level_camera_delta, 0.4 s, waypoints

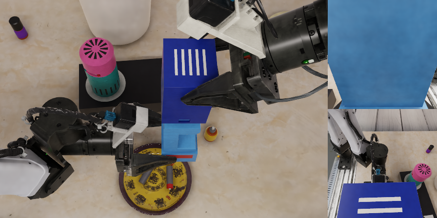R 40 354 209, -83 56 -1, -1 0 100, 64. L 17 577 203, 100 4 1, 1 -2 -100, 64. Camera 745, 2 91 42, 100 -2 0

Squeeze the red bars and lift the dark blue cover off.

R502504499498500498459 L500500500500500500459
